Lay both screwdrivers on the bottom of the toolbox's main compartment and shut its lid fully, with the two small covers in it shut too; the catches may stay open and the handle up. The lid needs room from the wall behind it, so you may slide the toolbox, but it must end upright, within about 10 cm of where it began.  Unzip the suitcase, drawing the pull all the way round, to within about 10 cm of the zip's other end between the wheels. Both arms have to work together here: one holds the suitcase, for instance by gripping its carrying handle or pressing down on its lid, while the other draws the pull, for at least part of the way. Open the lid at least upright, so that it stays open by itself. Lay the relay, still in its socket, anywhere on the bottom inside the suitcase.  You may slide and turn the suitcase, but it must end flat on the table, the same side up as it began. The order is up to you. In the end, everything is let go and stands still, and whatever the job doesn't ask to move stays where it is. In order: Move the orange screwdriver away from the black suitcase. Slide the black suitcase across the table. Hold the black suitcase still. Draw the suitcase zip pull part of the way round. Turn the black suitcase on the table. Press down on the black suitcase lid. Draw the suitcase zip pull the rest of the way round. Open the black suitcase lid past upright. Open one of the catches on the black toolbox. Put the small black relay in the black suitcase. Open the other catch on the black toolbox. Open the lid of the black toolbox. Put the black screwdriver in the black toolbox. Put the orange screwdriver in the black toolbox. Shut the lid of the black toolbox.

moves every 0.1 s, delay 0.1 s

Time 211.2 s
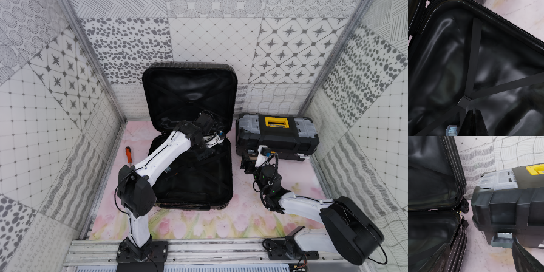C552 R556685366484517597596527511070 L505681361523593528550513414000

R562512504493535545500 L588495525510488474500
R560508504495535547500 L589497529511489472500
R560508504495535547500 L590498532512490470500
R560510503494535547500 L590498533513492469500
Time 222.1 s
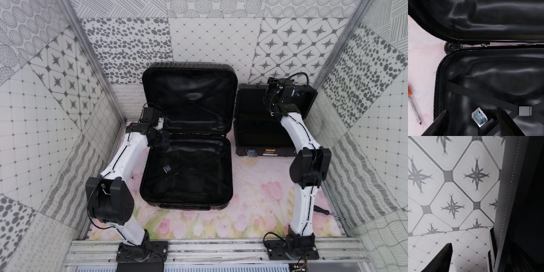C552 R582644439500520598501598480064 L443680378501587549600497502054

R522522438483505498491 L411496497504476503500
R531542434475507497495 L412499495505476503500
R538563432467508495500 L413500494506477504500
R542579432462509494500 L432526499505483503500
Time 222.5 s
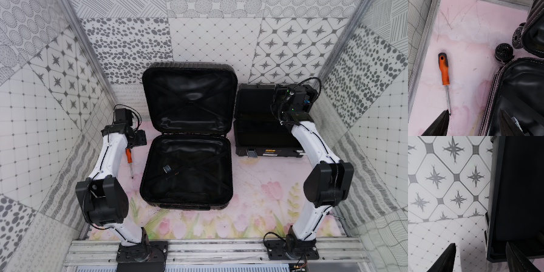C552 R587641421502525597502597475056 L418680377488587548597498526054

R540588429460508494500 L450550505505489503500
R538590426459508495500 L471571507504496502500
R537587423460508495500 L480578508504499502500
R537583421461509496500 L485562509505501503500
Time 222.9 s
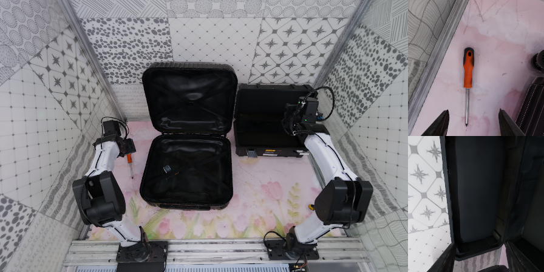C552 R600657399511551585503586448056 L404701373482588544592499539054

R537582419461509496500 L485543509507501504500
R537581417461510496500 L488517512509501504500
R537579415461511496500 L491504511508501503500
R537578412461512496500 L492499509506501502500
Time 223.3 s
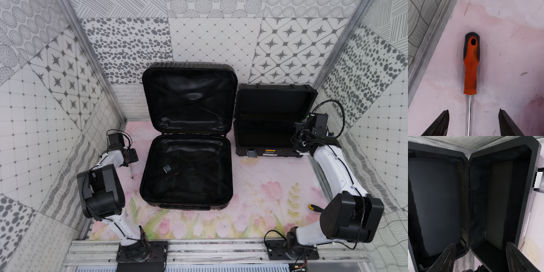C552 R610671382518568572501573431056 L401712373480586546592500539054

R538575410461512496500 L494501505504501502500
R536572407460513497500 L495503502
R534569405459513498500 L496505500
R530565402459512499500 L497504499
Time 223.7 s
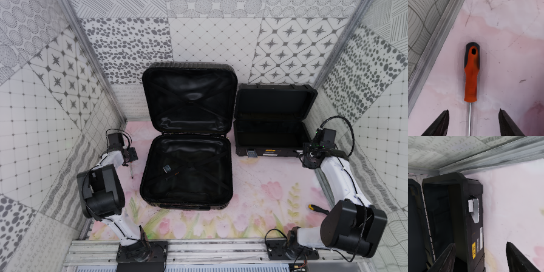C552 R622687361527582550494554416056 L400711375479584550592500539054

R527562398458512500500 L498503500
R520557397458512501500 L500502501
R514552397459511503500 L501502500
R506542409463509504500 L501502499
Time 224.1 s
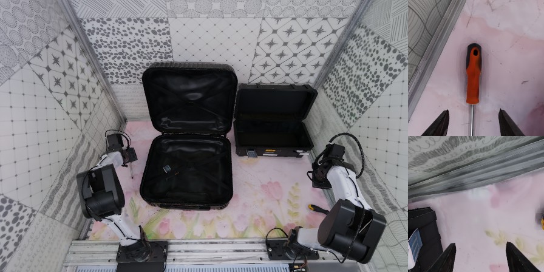C552 R633703336532593520481527406056 L400712375479583551592500539054

R501533420467507504500 L501502499
R495521442474503504500
R493515455478502504500
R491512463481501504500
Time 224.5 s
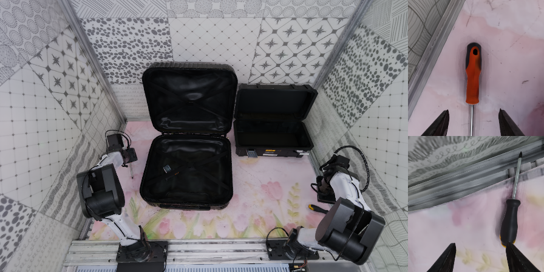C552 R636708325532594507476515404056 L400712375479584551592500538054

R491512465482502504500
R491512466482502504500
R491512466482502504500
R491511469484502504500
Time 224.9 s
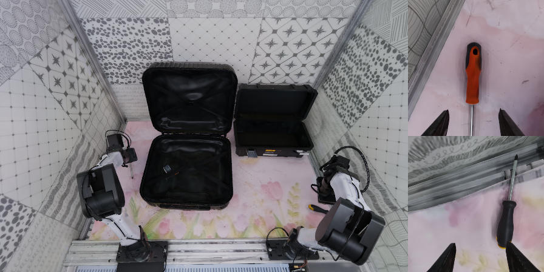C552 R636709322533594503476511403056 L400712375479584551592500538054

R491510474486501504500
R492507481490501504500
R494504488493500503500
R495502493496500502500
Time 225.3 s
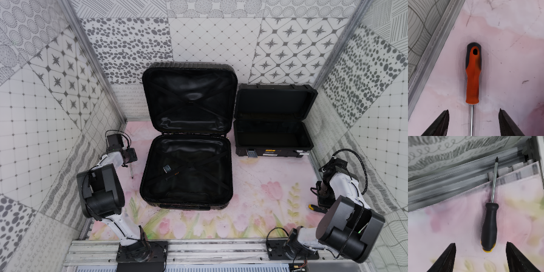C552 R635711317531595493475501403056 L400712375479584551592500538054

R497501497
hold
hold
hold
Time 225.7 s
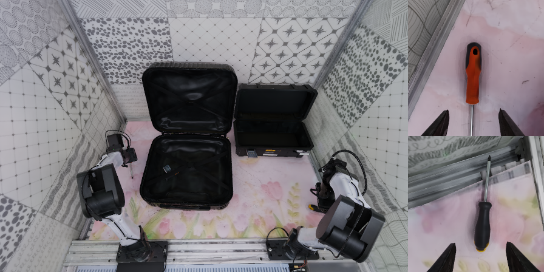C552 R634711316530595491475498403056 L400712375479584551592500538054

hold
R503510502503504500500 L497506506501503500500
R506520503505509499500 L494512512502505501500
R506530501506510500500 L492519516503505501500
R507533503507511499500 L489520519504505501500
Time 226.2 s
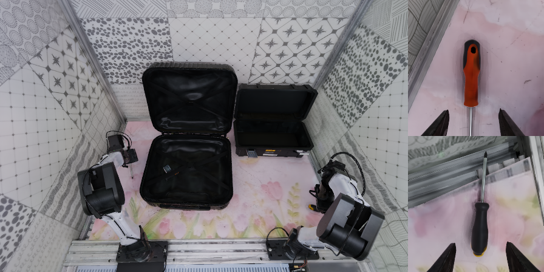C552 R634717314528595488471496404056 L400718376481585549593500536054

R508529505507508499500 L488514519505503502500
R509525507507506498500 L487509518505501503500
R510518509506501498500 L489503518505499503500
R509514509505497498500 L491498519505498503500
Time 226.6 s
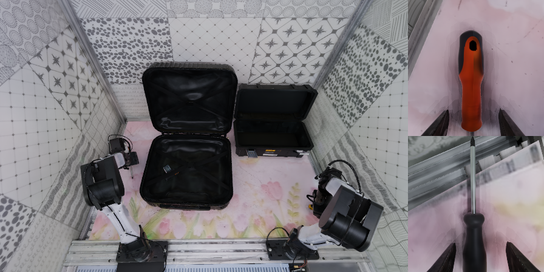C552 R635725312528595487466497406056 L398725378482586549594500535054

R507507509504496499500 L491493517505498503500
R505504507504497499500 L493492514505499502500
R501502505503500500500 L496493506502499501500
R498500503502502501500 L498495501500499500500
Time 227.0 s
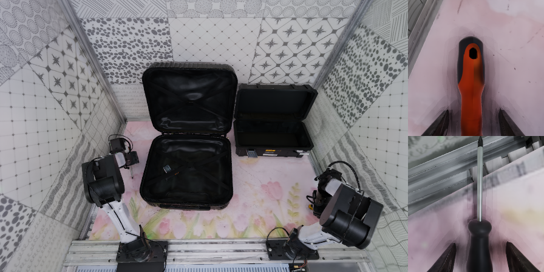C552 R637727313529595489468499405056 L397726380482585550594500535054

R498500502502502501460 L498495500500499500460
R498500503502501501460 L498495501500499500460
R499500503502501501463 L498495501500499500464
R499500503502501501474 L499495501500499500479
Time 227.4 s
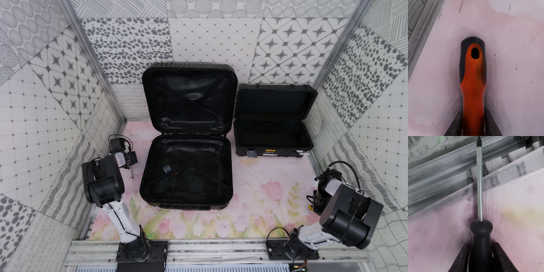C552 R637727313529595489467499406026 L397726380481585550594500535021

R499500503502501501474 L499495501500499500479
R499500503502501501474 L499495501500499500479
R499500503 L499495501
R499500503 L499495501
